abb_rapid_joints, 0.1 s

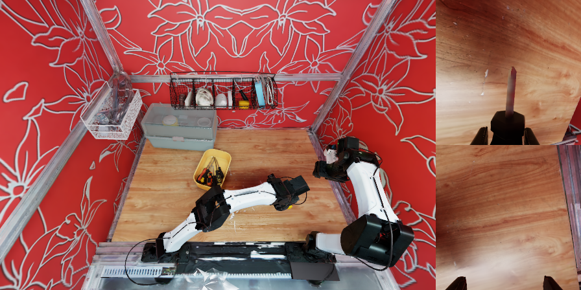R joints -16 77 72 -66 -4 -3, 275 -382 193, 33 -5 -94, -23 -97 -3, 60. L joints -71 133 118 -46 -5 -89, 197 -227 100, 24 -41 -88, 27 -84 46, 30. Camera -124 78 890, 64 1 -77, 0 -100 -1
T_ROB_R: MoveAbsJ [-15.8,76.8,71.9,-66.2,-3.8,-2.9], vmax, fine, tool0;
T_ROB_R: g_MoveTo 60.1;
T_ROB_L: MoveAbsJ [-71.0,133.2,117.9,-46.3,-5.1,-89.5], vmax, fine, tool0;
T_ROB_L: g_MoveTo 29.6;

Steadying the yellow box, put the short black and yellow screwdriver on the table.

T_ROB_R: MoveAbsJ [-16.1,76.6,74.7,-63.5,-2.7,-3.6], vmax, fine, tool0;
T_ROB_R: g_MoveTo 60.4;
T_ROB_L: MoveAbsJ [-73.9,136.3,121.4,-42.9,-5.4,-89.7], vmax, fine, tool0;
T_ROB_L: g_MoveTo 0.0;
